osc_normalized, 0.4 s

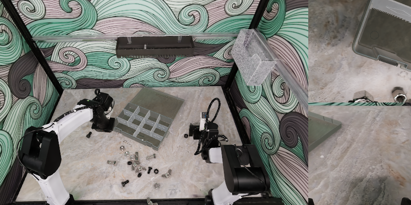R 387 -309 76, 90 -2 -44, -2 -100 1, 93. L 359 174 92, 17 -3 -98, -13 -99 1, 22. Camera -131 -66 881, 65 0 -76, -2 -100 -2

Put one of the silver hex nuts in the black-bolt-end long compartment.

[0.000, 0.000, 0.000, 0.000, 0.000, 0.000, -1.00, 0.001, 0.000, -0.003, 0.000, 0.000, 0.000, 1.00]
